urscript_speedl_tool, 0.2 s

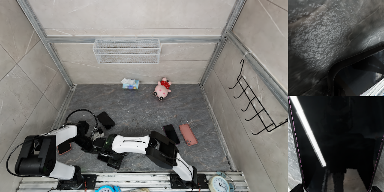R -143 863 227, 2 100 -1, 31 0 95, 72. L -277 872 269, 51 84 -21, 80 -55 -25, 11. Camera 888, 0 77 64, 100 0 0

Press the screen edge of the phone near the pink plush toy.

speedl(in_tool([0.000, 0.000, 0.000, 0.00, 0.00, 0.00]), a=5) # right
rq_move(55) # right
speedl(in_tool([0.004, -0.001, 0.000, 0.00, 0.03, -0.01]), a=5) # left
rq_move(255) # left
